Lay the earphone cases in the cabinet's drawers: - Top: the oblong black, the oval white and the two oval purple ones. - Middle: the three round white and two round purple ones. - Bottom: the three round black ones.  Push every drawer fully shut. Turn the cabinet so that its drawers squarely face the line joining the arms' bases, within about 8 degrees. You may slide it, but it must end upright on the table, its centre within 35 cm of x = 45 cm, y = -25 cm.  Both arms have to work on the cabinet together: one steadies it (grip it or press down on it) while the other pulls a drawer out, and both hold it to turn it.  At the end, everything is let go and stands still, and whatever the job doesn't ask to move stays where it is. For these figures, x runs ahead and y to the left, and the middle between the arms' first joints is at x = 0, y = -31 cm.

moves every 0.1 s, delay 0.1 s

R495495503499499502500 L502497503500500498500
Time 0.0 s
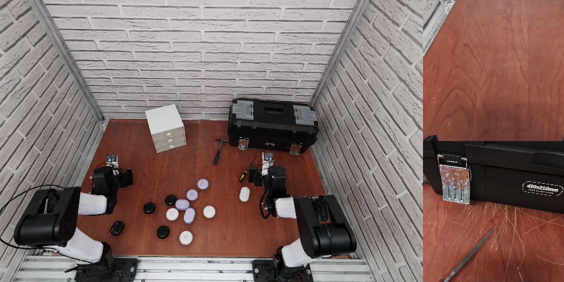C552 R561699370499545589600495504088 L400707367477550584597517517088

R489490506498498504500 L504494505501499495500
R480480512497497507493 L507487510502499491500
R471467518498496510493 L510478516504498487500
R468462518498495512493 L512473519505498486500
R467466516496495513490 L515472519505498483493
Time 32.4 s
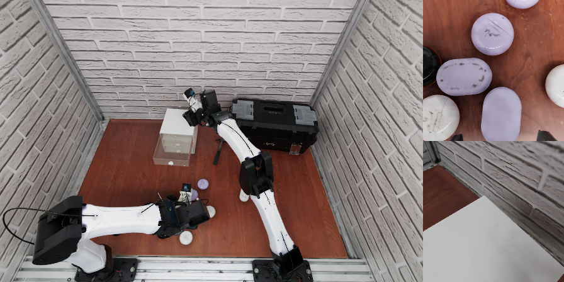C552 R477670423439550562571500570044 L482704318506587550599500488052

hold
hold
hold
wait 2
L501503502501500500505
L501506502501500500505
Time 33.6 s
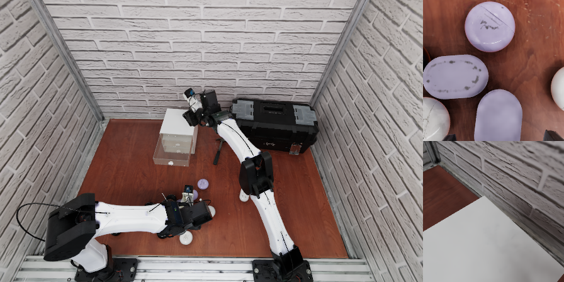C552 R477670423439550562571500570044 L483710319505587548599501489061

L500517505
L498515504
L498514504
L498512503
L498513503
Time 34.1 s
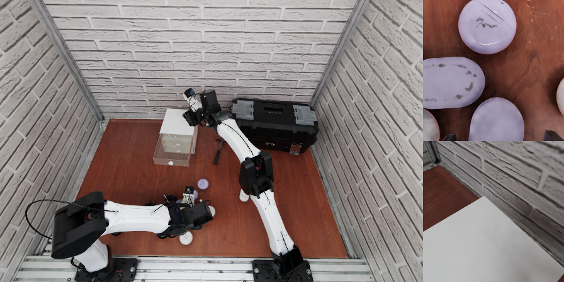C552 R477670423439550562571500570044 L484714320505587549600499490061

L497513502
L497512502
L497511501
L497509501
L496507501
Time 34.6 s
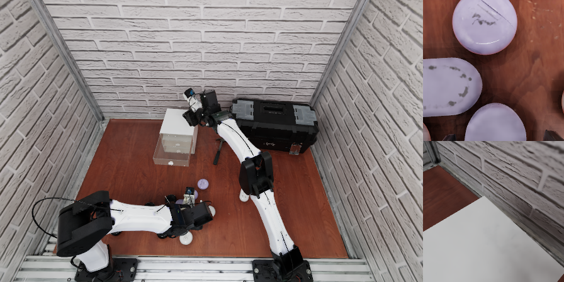C552 R477670423439550562571500570044 L484717321506587549599499490061

L495506500
L495506500
L495506500
L495505500
L495504500
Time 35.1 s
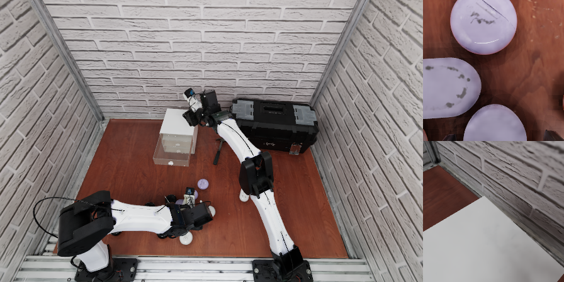C552 R477670423439550562571500570044 L484718321506587549599499489061

L498503500
L500501501
hold
hold
hold
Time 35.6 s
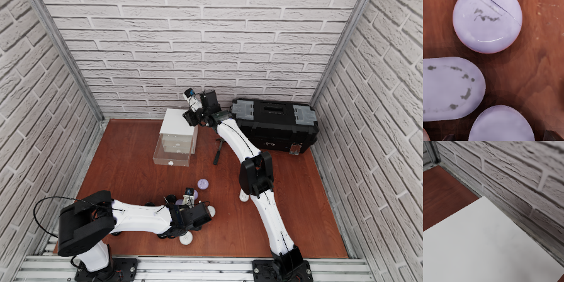C552 R477670423439550562571500570044 L483718321506587549599500489061

hold
L499500499500500500493
L499500499500500500493
L499501499500500500486
L500500500500500500486
R503502497500501500500 L501492500500500500486
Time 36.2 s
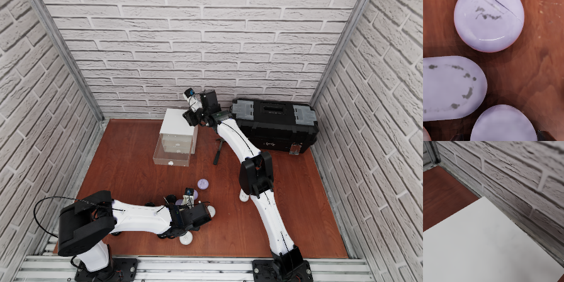C552 R477670423439550562571500570044 L483719321505587549599500489044

R505503493499502500500 L500484500500500500486
R511506485497505499500 L500469503500500500486
R515498479498507500500 L501455506500500499486
R516486481501508501500 L503450509501500498493
R514478481503508502500 L500451516501501498493
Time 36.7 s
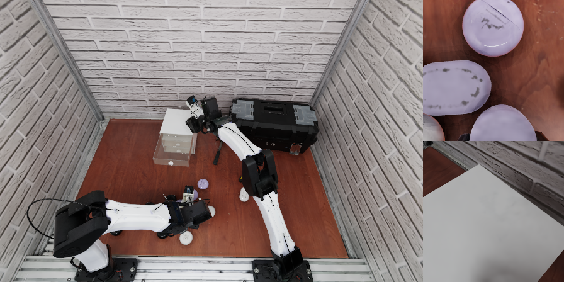C552 R482679418445557561576503565044 L483710322505587549599500489042

R512480480503509502500 L494457520501502500493
R512489477501509502500 L492460524
R512496475500509501500 L494458527501503500490
R513498476499509501500 L497456529501505499490
R515497476499509501500 L496456530501505498490
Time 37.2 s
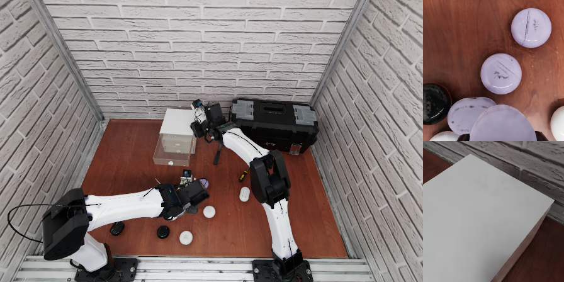C552 R487678410452558566582504557044 L481698333505587549599500490042

R510493483500507501500 L497466520501505498490
R510492482501507501506 L498466519502505498490
R511494480500507501506 L498463521502505498490
R514500474498508500500 L499456529502505497490
R510498480499506500500 L500463524502504497490
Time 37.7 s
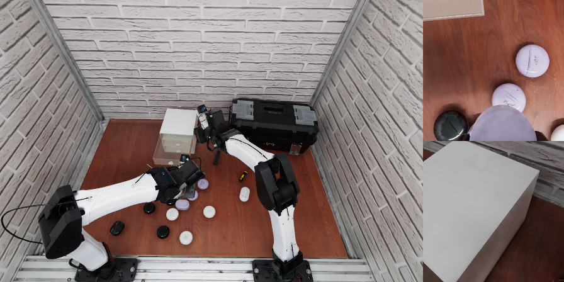C552 R493679403458560569587505549050 L479688343507587549599499487042

R511497480499507500500 L499468522502505499490
R513499478499507500500 L498473521500505500490
R516503473498508499500 L498470527500505500490
R518503469498510499505 L497472536501504499490
R520504467497512500505 L496478538501505499490
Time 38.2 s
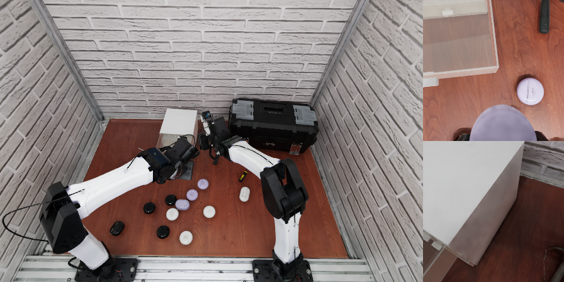C552 R497681397465562570591505541051 L478678354510586551599498485042

R516502474498509500500 L499487526500505500490
R519503473498510500500 L499493527500505500490
R522506471497512499500 L500496530501506499490
R526510463496513499506 L500496539502505498490
R526510461495514499506 L498496546503505497490
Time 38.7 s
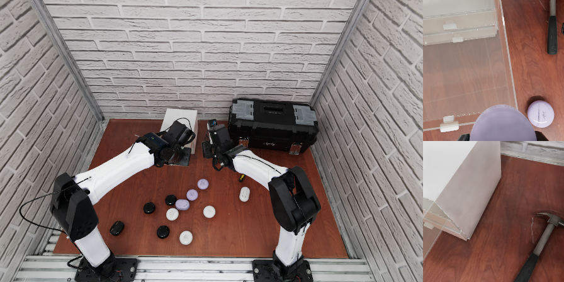C552 R505684385475565572596506528057 L474677367509587548598499482042

R528512460495515498505 L501494548504505496490
R530514460494515498500 L504492549505506495490
R532519459493515497500 L505491547506506496490
R534522459492515496500 L504491546506506496490
R534524460492516496500 L505490537505505496490
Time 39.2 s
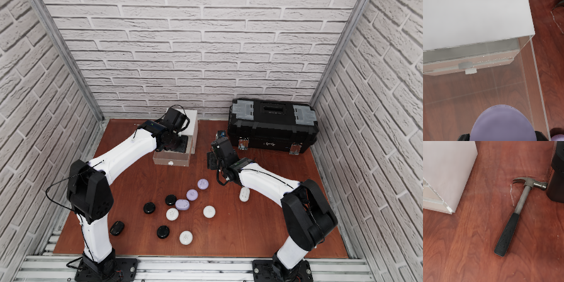C552 R513687373486568572599508512061 L471680385511587548598499479042

R534525460492516496500 L506489529505504496490
R535526459492516496500 L507488517504503496490
R536525459492515495500 L508488510504503497490
R537525459492515495500 L507488507504502497490
R537525459492515495500 L506488507504502497490
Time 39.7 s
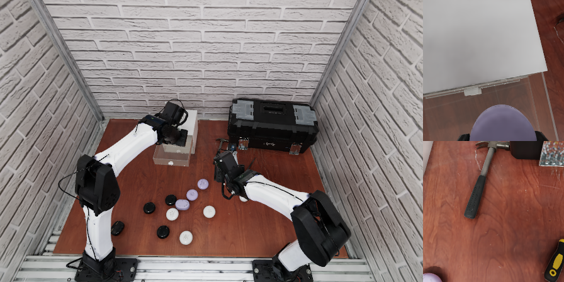C552 R523693360499573568600507494061 L471681390513586549597498477042

R536525459492515495500 L506489507504502497490
R534524462492514495500 L506489507504501497490
R530520467493512495500 L505489507504501497490
R527518471494510495500 L504491506503500498490
R525516473494509494500 L503495504
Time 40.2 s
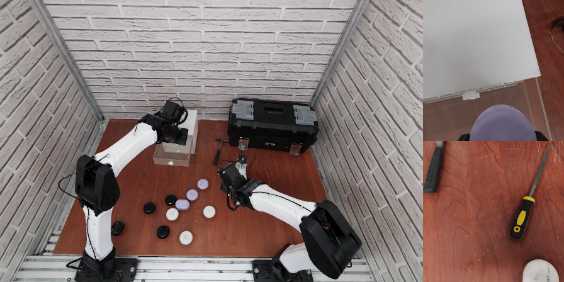C552 R531699351508577563598506480061 L472679391515585551597497476042

R523516475494507494500 L501498501
R521514477495506494500
R520514478495505494500 L500503499
R518512480496504494500 L500503499
R518511481496504494500 L500503499
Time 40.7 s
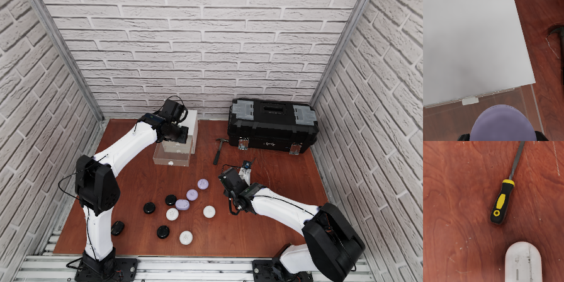C552 R535702347513579560596506472061 L472677392516584552597497476042

R518511481496503494500 L500502499
R519511480495503493500
R517510482495503493500
R515510484496502493500
R514509485496501493500
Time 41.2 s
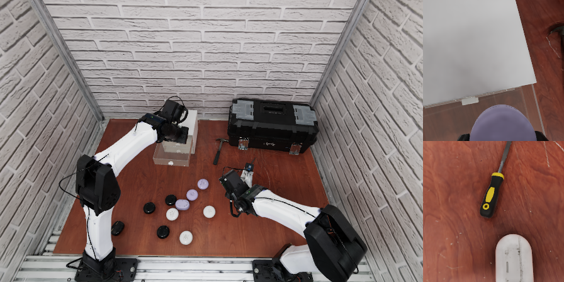C552 R536702345515579559595505469061 L472678392516584552597497476042

R514508486496501494500
R514508487496501494500
R513508487496500494500
R512507489497500494500
R508504493498500496500
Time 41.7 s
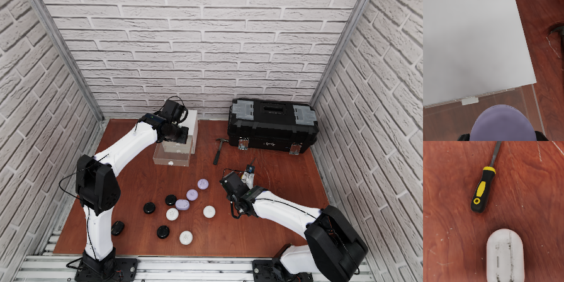C552 R539704342518580557595501468061 L472678392516584552597497476042

R504501497
R501500499
hold
hold
hold
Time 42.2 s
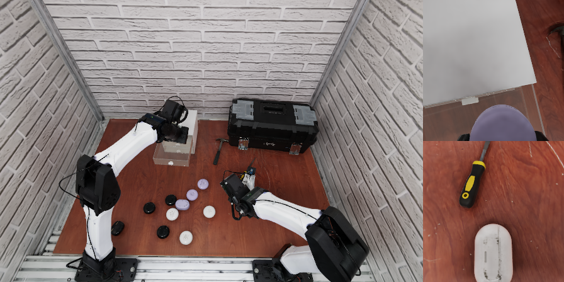C552 R540705341520581556595499468061 L472678392516584552597497476042

R500503502 L500503500
R500506504 L500506500
R501514509 L500515501
R501521515 L500524501
R500527516 L500531502
R499528516 L501529504
R495518514502498503500 L502518506503500498490
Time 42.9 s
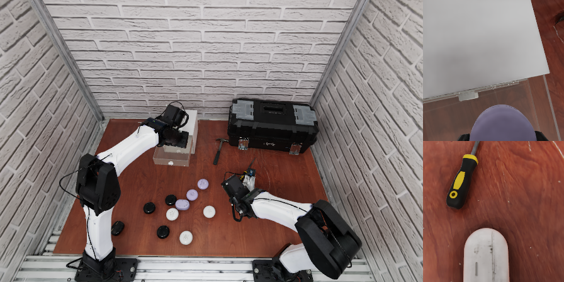C552 R542712343523581555594496467061 L472686391514586549597497476042

R494515512502498503500 L503512507503500498490
R493514511502498504500 L503509507503500498490
R494515509501499503500 L502507506503500499490
R496514507 L500507504
R495509506 L500506506
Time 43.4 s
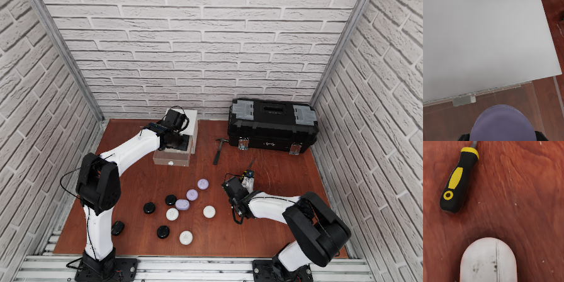C552 R542717345522580556595497468061 L472689392515585551597497476042

R496505505 L500505508
R497505504 L501506510
R498505503 L500505513
R498506502 L501500515
R498505501 L500496514503500499490
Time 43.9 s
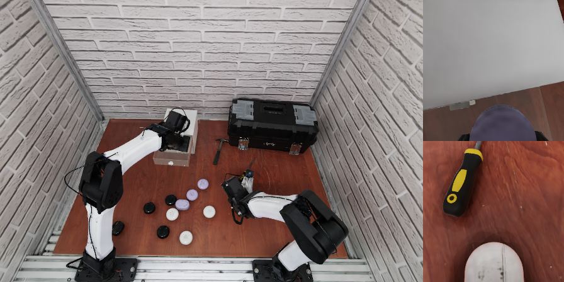C552 R541717346521580557595499468061 L472693393515586549597497476042

R498503501 L501494513503500499490
L501496513
L500497511
L499499507
L498499505
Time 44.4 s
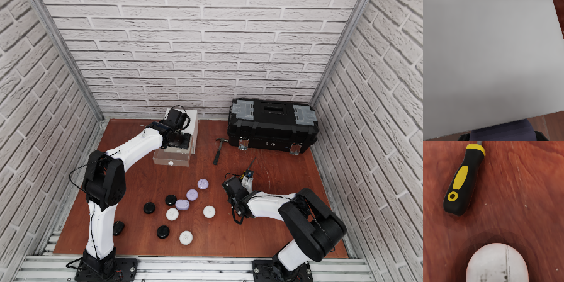C552 R541718346519580556595499469061 L473692396515585551597496477042

L499498504
L499498504
L499498504
L499498504
L500498504
L501498503
L501498502
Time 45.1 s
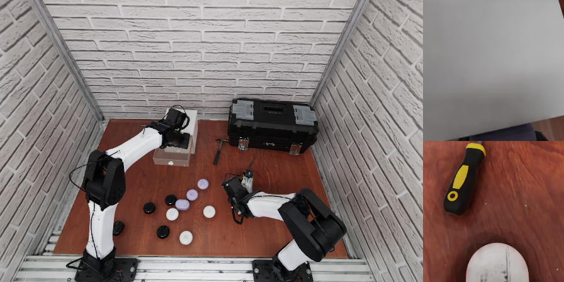C552 R541718346519580556595499469061 L472692397515585551597497477042

L501499501
L501499501
hold
hold
hold
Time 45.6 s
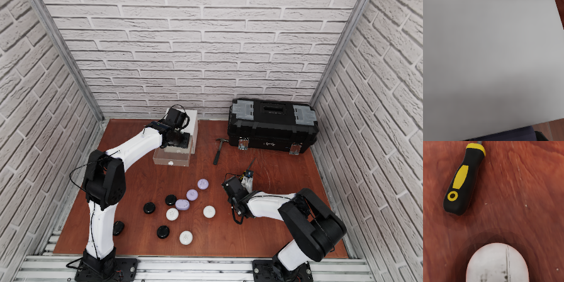C552 R541718346519580556595499469061 L472692397515584551597497476042

R500500500500500500493 L500500500500500499514
R500500500500500500493 L501500500500500500512
R500500500500500500486 L500500500500500500509
R500500500500500500486
R500493500500500500486 L499497498
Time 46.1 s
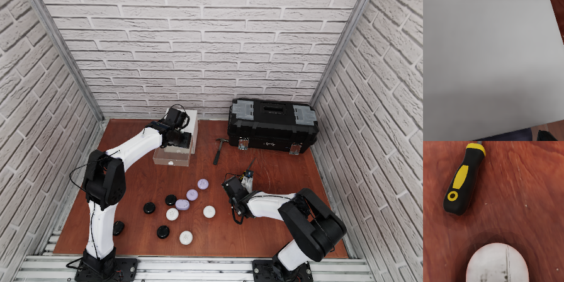C552 R541718346519580556595499469043 L473692397516584552597496476052

R500486500500500500486 L499492497
R498469502500500500486 L498475495
R494452504502499501493 L498461493
R484443509504497502493 L494454486
R477445511504496501493 L490455479497500501500
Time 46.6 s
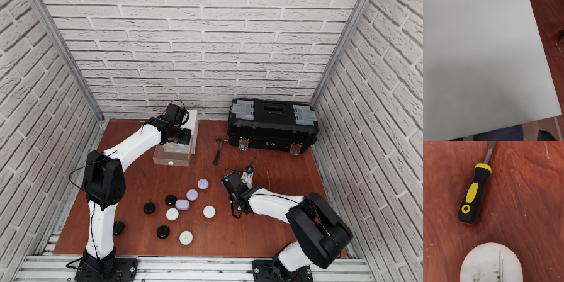C552 R539710348518580557595501468040 L473685398517583553597496476052

R474457510502495500490 L485468470495501502500
R473466509502494499490 L483476464495501502500
R476473509501495498490 L481481463495501502500
R475476510501495497490 L480489461495501502508
R474474512503495498490 L479494462495501503508
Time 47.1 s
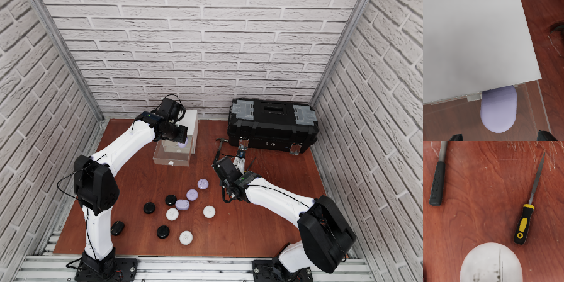C552 R527692356511577563597506475040 L469675390516585550597496476055

R474472512504495499490 L480497463494501503500
R473471513505495499490 L480496464495501502500
R472470514505495499490 L480495463496501502500
R472471514504495499490 L480495463496501502500
R472470514504495499490 L481494464496501502507
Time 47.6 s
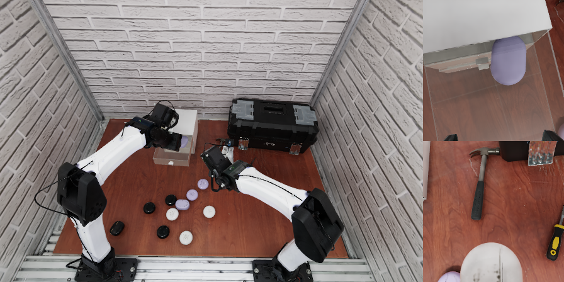C552 R515681362505574567598509482040 L463676379514588545597497475060

R472470514505495499490 L481495464496501502507
R472471513505494499490 L480498463495501502500
R471473514505494500490 L478502462494501502500
R469473515505494500490 L477504461494501502500
R472478513504495500490 L479506465495501502500
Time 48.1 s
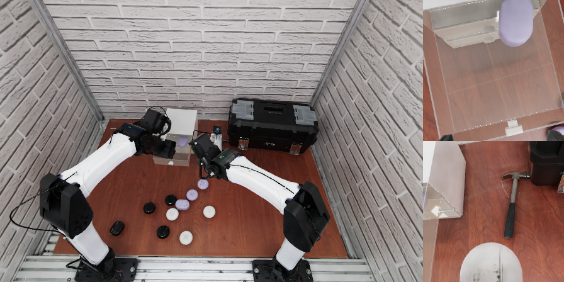C552 R504671368500570571599511489040 L458676370513590542597498474066

R469486514504495500490 L478509463494502503500
R467493514504494500490 L476512461494502503500
R463500517504494500490 L473515457494502503500
R460502518505494501490 L472516456494502502500
R457501520507494503490 L473514457494502502500
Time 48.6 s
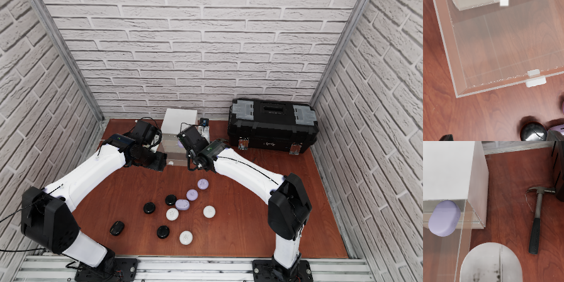C552 R491670376496568573599510496040 L448681357511593536596499473066

R456499521508494504490 L474515459494502502500
R455497522508494505490 L474516458494503502500
R455495523508494505490 L474518456493503502500
R455495522508493505490 L474518456493503502500
R454496521508493505490 L475518456493503503500
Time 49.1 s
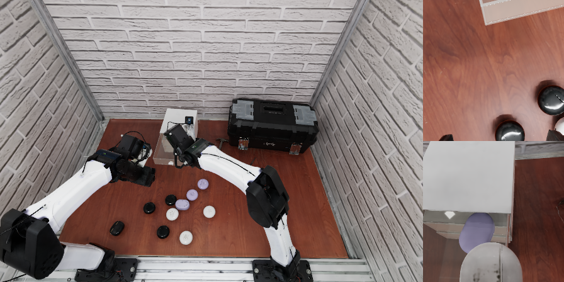C552 R479673383491565576599511502040 L439686345510594532596499473066

R453498520508493505490 L474519455492503503500
R452499520508492505490 L474520454492503503500
R454499518507492505490 L474521453492503503500
R456498517507493505490 L475521452491504502500
R464495513506494505490 L476521452491504502500
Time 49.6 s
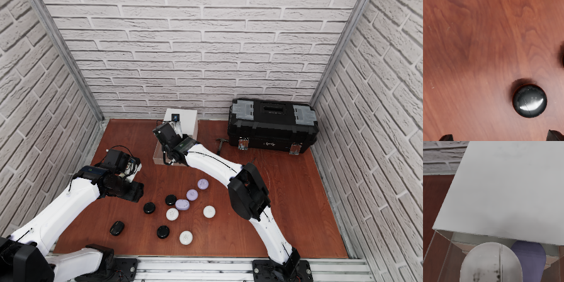C552 R463677393485559579599513509040 L427693331507596526596501472066

R470494508505495505490 L476521452491504502500
R479493503504496504490 L478521453491504502500
R484492501503496504490 L480520455491505502500
R487493499502497504490 L486517462491505501500
R488493499502497504490 L489515465492505501500
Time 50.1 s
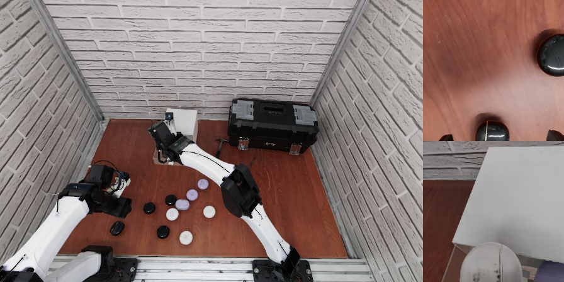C552 R459677395482558580598514512040 L418699319504598521596502471066

R488493499502497504490 L492514469492504500500
R489494499502498503490 L493513470493504500500
R490494500502498503490 L495512472493503500500
R492496500502498502490 L498511474493503500500
R496499500 L499510477493503499500
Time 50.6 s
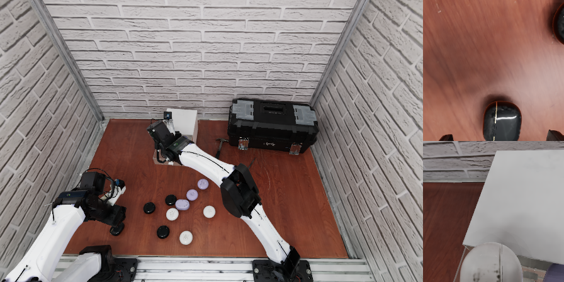C552 R456676395479556580598516514040 L414702314503598519595503469066

L499510478493502499500
R501502500 L498510477494501499500
R502503500 L499510476494502499500
R502503500 L500509478494502499500
R502503500 L502508481494502498500
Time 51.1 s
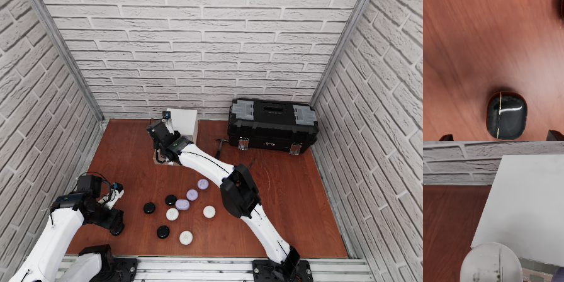C552 R455675395478555581597517515040 L412703312502598517595504468066

R502503500 L504508483494501498500
R502503499 L504507483494501498500
R502504499 L505507483494501498500
R502503500 L505507483494501498500
L504506486496500498500
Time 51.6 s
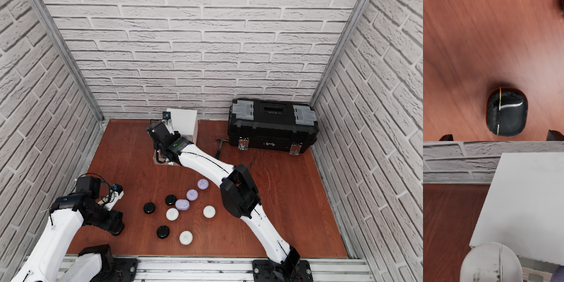C552 R455676395478555580597516515040 L412704309503599514594502467066

L503503491
L502501496
hold
hold
hold
